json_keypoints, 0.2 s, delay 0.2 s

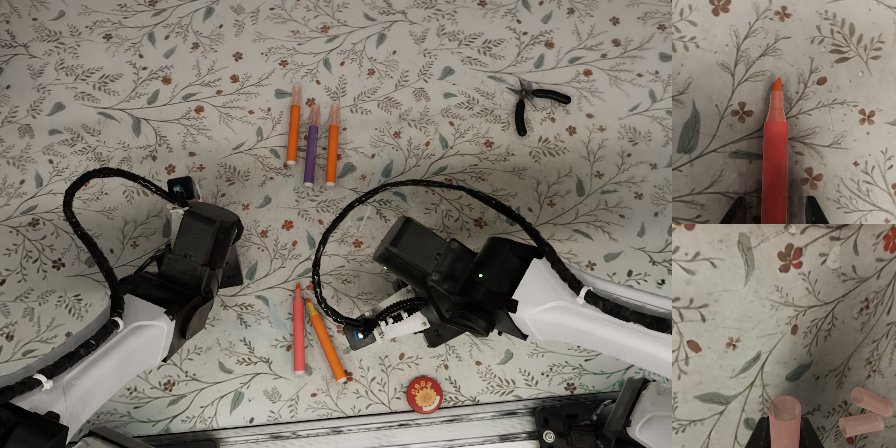R 179 -61 56, 11 21 -97, 93 33 17, 14. L 287 211 22, 53 5 -85, 9 -100 0, 36. Camera 50 46 849, 30 -2 -96, -9 -100 -1
{"right": {"points": [166.1, -85.1, 172.9, 162.9, -66.2, 53.2, 194.5, -54.9, 59.0]}, "left": {"points": [223.1, 205.5, 123.6, 289.4, 183.8, 22.1, 284.3, 239.2, 22.1]}}

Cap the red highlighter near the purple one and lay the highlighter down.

{"right": {"points": [252.4, -103.2, 174.9, 306.7, -36.3, 90.7, 318.9, -30.7, 105.5]}, "left": {"points": [219.7, 206.9, 119.3, 283.9, 183.8, 16.6, 279.1, 240.5, 16.6]}}
